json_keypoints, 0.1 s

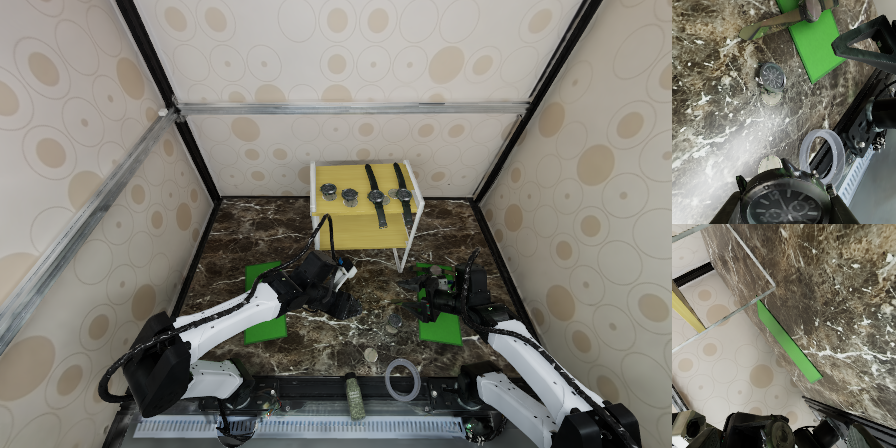R 223 -146 153, 39 78 -49, -57 -21 -79, 67. L 179 4 159, 2 -73 -68, -53 -58 61, 43. Camera -119 53 876, 64 0 -77, 0 -100 1
{"right": {"points": [176.4, -239.8, 210.9, 248.2, -136.9, 187.3, 198.3, -155.2, 117.8]}, "left": {"points": [176.5, 92.1, 240.9, 162.2, -14.3, 178.6, 195.9, 22.7, 139.8]}}

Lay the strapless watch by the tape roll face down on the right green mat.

{"right": {"points": [171.1, -215.8, 224.6, 225.6, -100.3, 235.4, 187.7, -109.9, 154.4]}, "left": {"points": [186.4, 106.8, 255.2, 172.3, -11.5, 222.6, 208.7, 9.7, 182.3]}}
